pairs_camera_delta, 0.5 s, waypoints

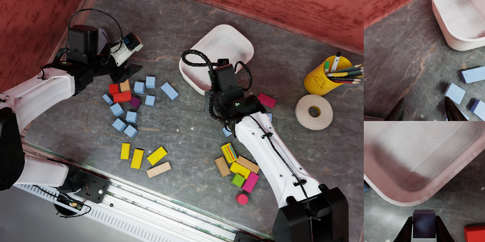R 112 -71 741, -2 -23 97, 100 -4 1, 27. L -148 -186 747, 59 -28 75, 52 85 -9, 49. Camera 786, 1 -22 -97

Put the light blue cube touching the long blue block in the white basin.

R: position x=-27 y=-72 z=-36 rotation rx=+8.1 ry=-7.7 rz=-18.9 grip=-11 | L: position x=+22 y=+29 z=+11 rotation rx=-7.5 ry=-5.9 rz=+20.8 grip=-1
